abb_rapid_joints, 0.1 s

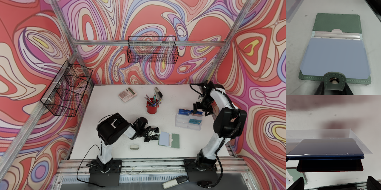R joints -10 106 92 -83 0 2, 308 -357 135, -14 2 -99, -21 -98 1, 80. L joints -45 111 35 32 43 32, 184 -41 13, -10 -85 -51, -99 10 2, 21. Camera -124 74 888, 63 -1 -77, -2 -100 1
T_ROB_R: MoveAbsJ [-10.3,106.2,91.9,-83.4,0.4,1.9], vmax, fine, tool0;
T_ROB_R: g_MoveTo 80.2;
T_ROB_L: MoveAbsJ [-45.0,110.6,34.8,32.1,42.7,32.3], vmax, fine, tool0;
T_ROB_L: g_MoveTo 20.8;

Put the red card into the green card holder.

T_ROB_R: MoveAbsJ [-10.1,99.4,84.2,-74.6,0.6,2.0], vmax, fine, tool0;
T_ROB_R: g_MoveTo 68.9;
T_ROB_L: g_MoveTo 13.9;
